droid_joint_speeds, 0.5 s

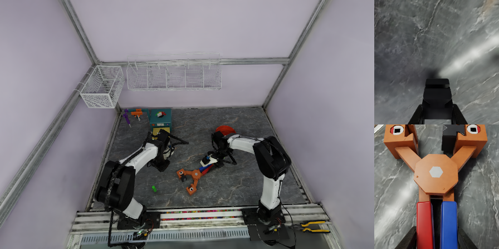R joints 26 113 69 -48 -45 -94, 244 -47 28, -35 61 -71, 87 50 0, 40. L joints -21 91 57 -55 0 16, 247 212 47, 0 1 -100, -61 -80 -1, 29. Camera -106 77 873, 63 -2 -78, -3 -100 0

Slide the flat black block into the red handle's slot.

[0.00, 0.00, 0.00, 0.00, 0.00, 0.00, 1.00, -0.23, -0.10, 0.10, -0.18, 0.00, 0.45, 0.82]
